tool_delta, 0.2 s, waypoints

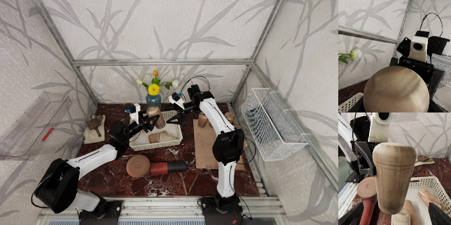R -15 572 467, -95 27 -17, -15 11 98, 93. L -84 548 454, 77 -18 61, 55 -29 -79, 68. Camera 878, -1 76 65, 100 1 0

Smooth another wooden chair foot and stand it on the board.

R495499502501500504501 L498498500500499499459
